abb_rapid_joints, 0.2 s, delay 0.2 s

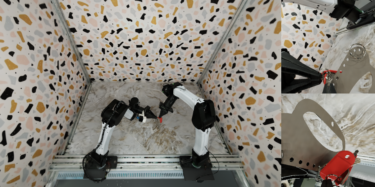R joints 23 116 99 -89 -36 36, 264 -84 142, -43 45 -78, -38 -88 -30, 2. L joints -32 129 60 70 88 57, 264 -51 124, -48 -88 0, -47 25 -85, 2. Camera -144 77 874, 64 -3 -76, -1 -100 3
T_ROB_R: MoveAbsJ [22.9,115.8,98.7,-88.7,-35.9,35.6], vmax, fine, tool0;
T_ROB_R: g_MoveTo 1.5;
T_ROB_L: MoveAbsJ [-31.5,128.9,59.6,69.9,87.7,57.0], vmax, fine, tool0;
T_ROB_L: g_MoveTo 1.6;

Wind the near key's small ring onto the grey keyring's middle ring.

T_ROB_R: MoveAbsJ [23.2,115.4,97.6,-87.9,-34.9,35.6], vmax, fine, tool0;
T_ROB_R: g_MoveTo 0.0;
T_ROB_L: MoveAbsJ [-31.2,128.1,60.6,68.0,86.6,58.4], vmax, fine, tool0;
T_ROB_L: g_MoveTo 0.0;
